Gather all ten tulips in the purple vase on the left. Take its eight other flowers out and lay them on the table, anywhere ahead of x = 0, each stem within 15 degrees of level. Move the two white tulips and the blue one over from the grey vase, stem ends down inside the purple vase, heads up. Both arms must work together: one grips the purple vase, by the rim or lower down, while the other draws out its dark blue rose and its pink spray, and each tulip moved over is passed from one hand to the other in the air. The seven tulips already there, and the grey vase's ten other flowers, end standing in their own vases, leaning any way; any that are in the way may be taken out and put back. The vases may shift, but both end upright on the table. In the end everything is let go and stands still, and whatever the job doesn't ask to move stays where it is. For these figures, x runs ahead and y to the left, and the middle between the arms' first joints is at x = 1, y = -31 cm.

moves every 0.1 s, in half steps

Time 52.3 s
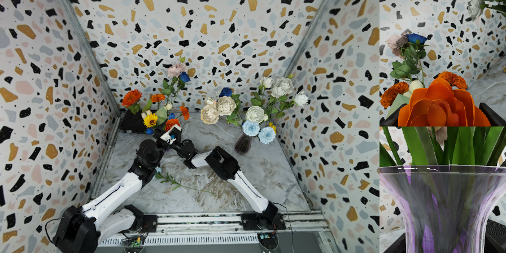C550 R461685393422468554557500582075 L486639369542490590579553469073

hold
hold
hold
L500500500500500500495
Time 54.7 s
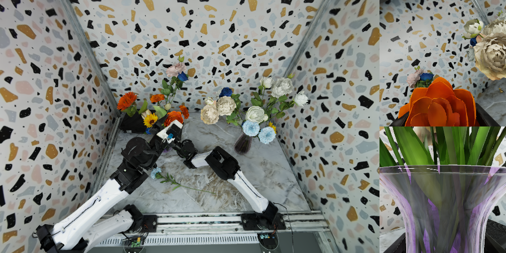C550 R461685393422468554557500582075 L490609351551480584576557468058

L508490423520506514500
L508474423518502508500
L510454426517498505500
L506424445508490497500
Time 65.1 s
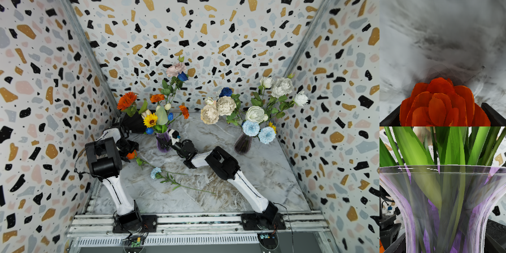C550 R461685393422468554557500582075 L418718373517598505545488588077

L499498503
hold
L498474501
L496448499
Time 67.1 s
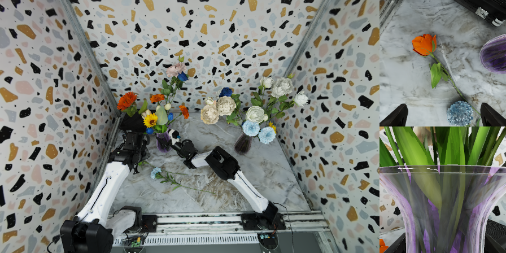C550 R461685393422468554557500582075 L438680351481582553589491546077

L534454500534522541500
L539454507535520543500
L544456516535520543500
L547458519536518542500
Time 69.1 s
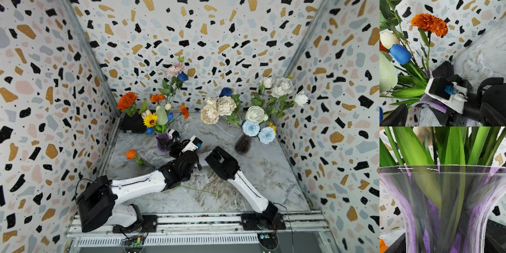C550 R461685393422468554557500582075 L492663365488516598568573496077

L524432561525498517500
L517426564526496512500
L511428560523494511500
L510434562522494509500
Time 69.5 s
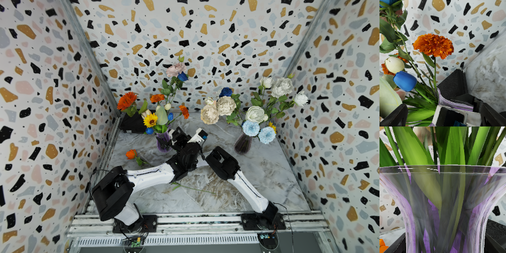C550 R461685393422468554557500582075 L495658376484508598558581504077

L507444555518494508500
L502448542517496505500
L501450533515498501500
L501454527515498499500
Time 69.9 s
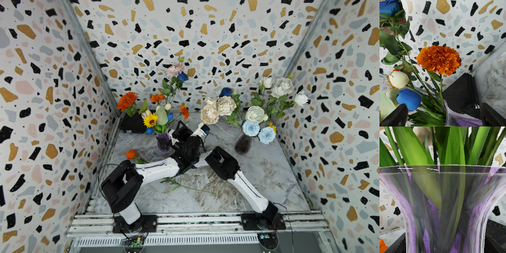C550 R461685393422468554557500582075 L496655382480503598552585508077

L501458525515498499500
L500464523515500499500
L499464522514500497500
L499464520514500497500
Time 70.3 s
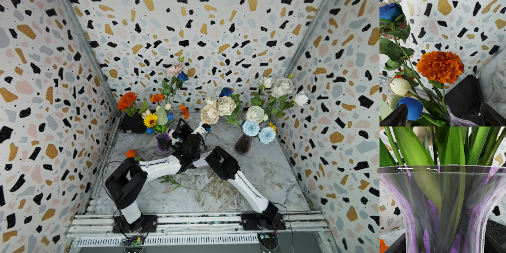C550 R461685393422468554557500582075 L497655385479501598548587510077

L500460519513500495500
L498464513512500493500
L497466510512500492500
L496470506512500492500
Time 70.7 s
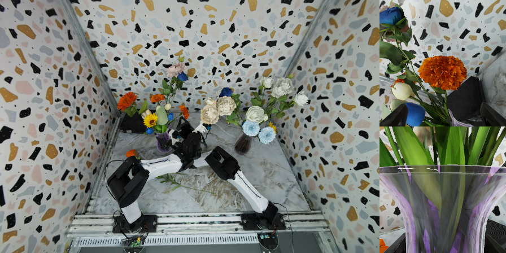C550 R461685393422468554557500582075 L497653387478500598547587511077

L496470506510500492500
L495472504510500492500
L493472505510500492500
L495476504510502492500
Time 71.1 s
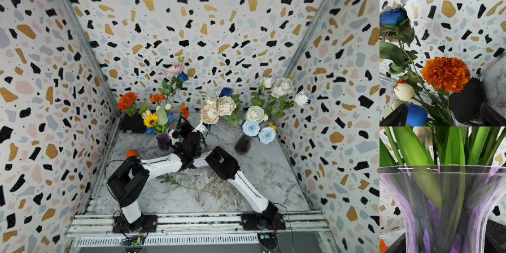C550 R461685393422468554557500582075 L497652388478498598548587513077

L496480501508502493500
L500486500505502496500
L501492497
L499496498
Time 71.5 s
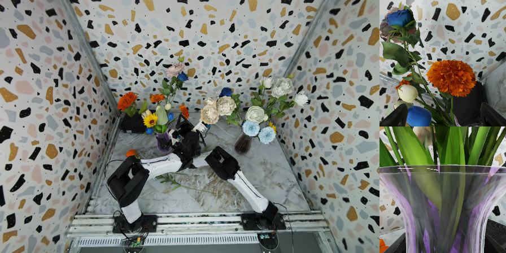C550 R461685393422468554557500582075 L497650388478496598550585515077

hold
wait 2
L497502516503496503500
L495504534505494509500
L491506557508490512500
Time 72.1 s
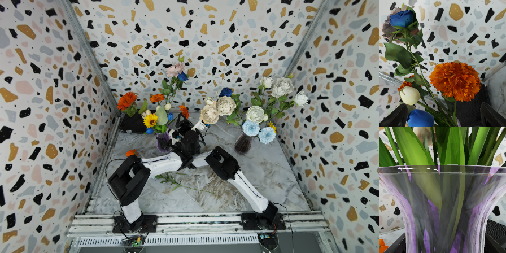C550 R461685393422468554557500582075 L496649391477493597549586517077

L492514567507490514500
L496512553505494513500
L498504541503498508500
L500496534
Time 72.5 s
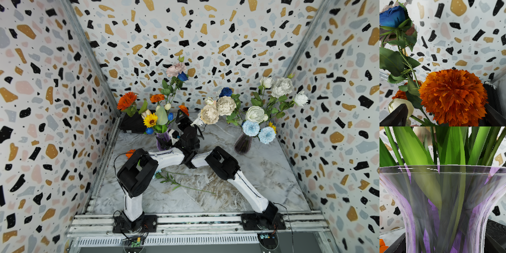C550 R461685393422468554557500582075 L494650399473490596543588521077

L500496534
L500508534
L502518525
L504522522496502506500
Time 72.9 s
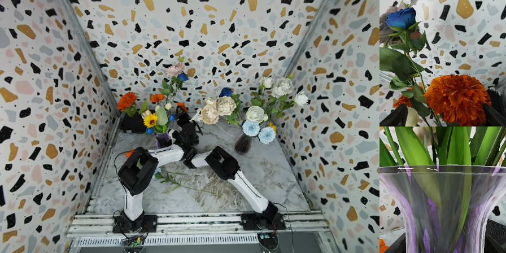C550 R461685393422468554557500582075 L493648403473488596544586523077

L504520522496502506500
L502520525495500504500
L501518527495500504500
L502520525495500504500
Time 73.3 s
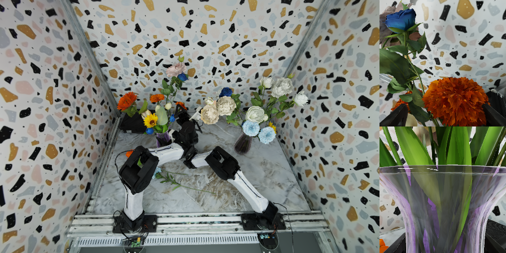C550 R461685393422468554557500582075 L492647405473487595544587524077

L503520520495502504500
L505522515493502505500
L506522511493502505500
L508522510495500504500
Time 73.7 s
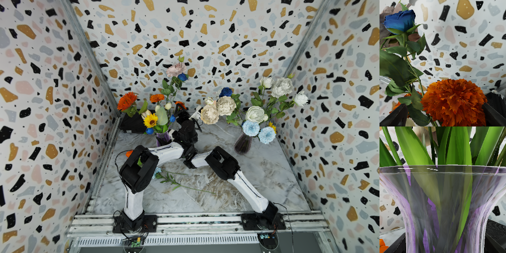C550 R461685393422468554557500582075 L492647406474488596544587523077

L505522509494500502500
L505522509
L505520507
L502514506
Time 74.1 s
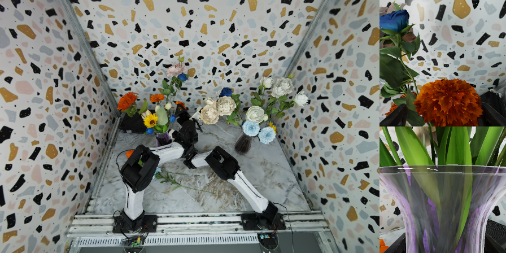C550 R461685393422468554557500582075 L492649407474489596543588522077

L501508502
hold
hold
L498498501500500500495
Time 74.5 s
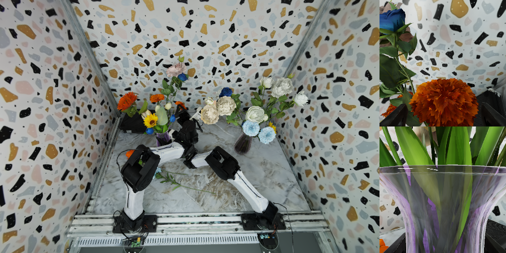C550 R461685393422468554557500582075 L493650407474490596543588521076

L498498501500500500495
L498498501500500500490
L500498500500500500490
L500498500502500499490
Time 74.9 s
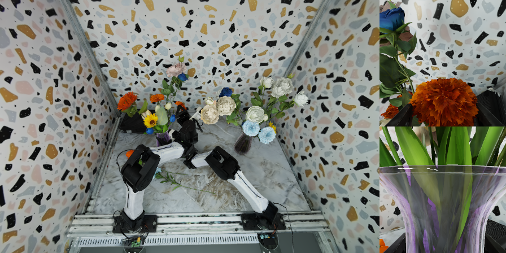C550 R461685393422468554557500582075 L492650407474490596543588521063

L500498500502500499490
L500498500502500499490
L500498500500500500490
L500498500500500500490
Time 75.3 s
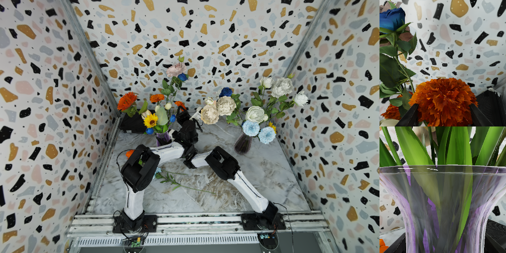C550 R461685393422468554557500582075 L492650407474490596543588521048

L500498500500500500490
L500498500502500499490
L500498500502500499490
L500498500500500500490
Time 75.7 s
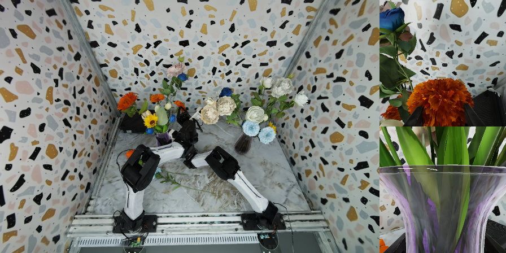C550 R461685393422468554557500582075 L492650407474490596543588521038

L500498500500500500490
L500498500500500500490
L500498500500500500490
L500500500501500502490
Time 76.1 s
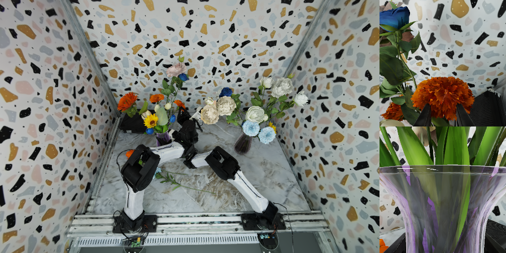C550 R461685393422468554557500582075 L492650407474490596543588521022

L500500500501500502490
L500500500501500502490
L500502500500500500492
L500502500500500500494
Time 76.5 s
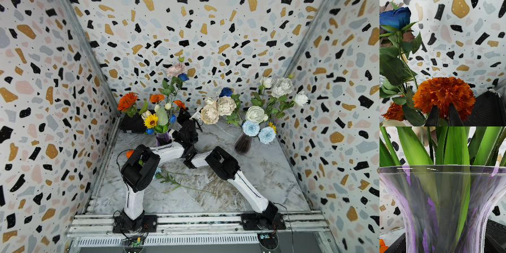C550 R461685393422468554557500582075 L492650407474489596543588522006

L500502500500500500495
hold
hold
hold
L500504500498500501540
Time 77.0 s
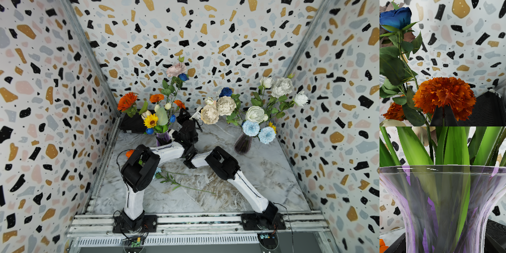C550 R461685393422468554557500582075 L492650407474489596543588522009

L500504500498500501540
L500504500498500501540
L500504500498500501540
L500504500498500501540
